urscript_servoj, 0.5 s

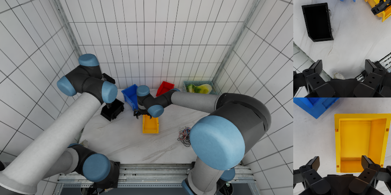R joints -147 -78 115 -127 -90 33, 347 80 111, -1 0 -100, 0 -100 0, 85. L joints -203 -116 116 -88 -89 18, 325 314 320, -2 2 -100, -65 -76 0, 85. Camera -133 56 898, 65 0 -76, 0 -100 -1
servoj([-2.5704, -1.3552, 2.0100, -2.2176, -1.5689, 0.5734]) # right
rq_move(0) # right
servoj([-3.5434, -2.0297, 2.0212, -1.5329, -1.5611, 0.3081]) # left
rq_move(0) # left

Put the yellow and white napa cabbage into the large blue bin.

servoj([-2.5707, -1.3609, 2.0056, -2.2162, -1.5712, 0.5768]) # right
